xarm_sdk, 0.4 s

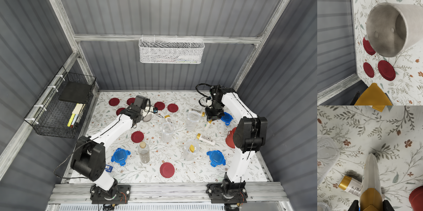R 381 -277 123, 1 2 -100, 7 -100 -2, 25. L 420 183 185, 74 12 -66, -66 -5 -75, 25. Camera -125 66 893, 63 -2 -78, -1 -100 1
right.set_servo_cartesian([380.7, -277.3, 123.5, -178.9, -0.8, 4.3])
right.set_gripper_position(221)
left.set_servo_cartesian([420.1, 183.0, 185.3, -131.3, 2.6, -83.0])
left.set_gripper_position(221)

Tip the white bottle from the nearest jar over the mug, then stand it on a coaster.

right.set_servo_cartesian([372.9, -281.9, 118.8, -179.7, 0.8, 3.6])
right.set_gripper_position(418)
left.set_servo_cartesian([489.8, 184.6, 196.1, -131.1, 38.9, -87.4])
left.set_gripper_position(123)
